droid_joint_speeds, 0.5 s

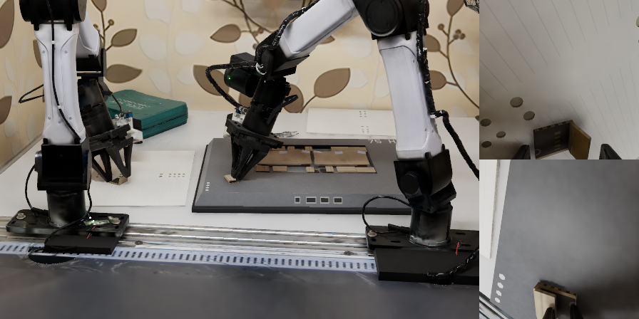R joints 53 107 70 -42 -19 29, 181 27 52, -16 35 -92, 40 -83 -39, 9. L joints 7 96 50 -57 19 30, 218 280 24, -15 -34 -93, -32 -87 37, 47. Camera -973 -93 534, 93 10 -37, 10 -99 0

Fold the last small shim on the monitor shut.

[0.03, -0.05, 0.21, -0.32, 0.11, -0.05, 0.90, 0.00, 0.00, 0.00, 0.00, 0.00, 0.00, 0.50]
